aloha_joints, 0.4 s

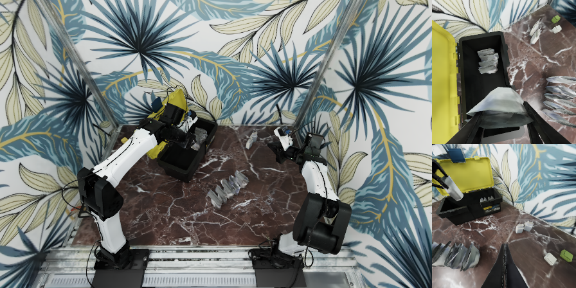R joints -20 85 61 -16 -54 -35, 401 -301 235, 69 62 -38, 67 -74 0, 0. L joints -29 109 108 -52 3 4, 431 56 241, 48 -34 -81, -57 -82 0, 56. Camera -118 -58 894, 62 -1 -78, -1 -100 0
[-0.509, 1.897, 1.886, -0.913, 0.056, 0.071, 0.61, -0.350, 1.482, 1.061, -0.284, -0.946, -0.614, 0.00]

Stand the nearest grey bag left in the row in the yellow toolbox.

[-0.450, 2.084, 2.106, -0.970, 0.009, 0.008, 0.43, -0.350, 1.482, 1.061, -0.284, -0.946, -0.614, 0.00]
